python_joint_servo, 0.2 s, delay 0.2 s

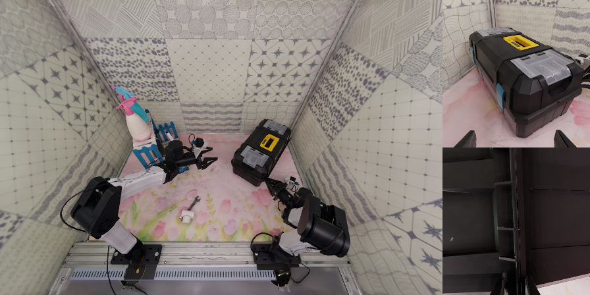R joints -30 90 9 63 -63 74, 301 -308 105, 83 54 -14, -11 -8 -99, 17. L joints -29 99 61 25 38 9, 384 -21 227, 38 -91 -17, -92 -38 0, 64. Camera -47 -60 802, 64 -1 -77, 0 -100 0
right.servo_j([-0.532, 1.569, 0.164, 1.103, -1.107, 1.290])
right.gripper.move(0.017)
left.servo_j([-0.500, 1.728, 1.059, 0.443, 0.659, 0.162])
left.gripper.move(0.064)

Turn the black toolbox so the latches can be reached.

right.servo_j([-0.749, 1.475, 0.383, 0.005, -1.415, 0.481])
right.gripper.move(0.000)
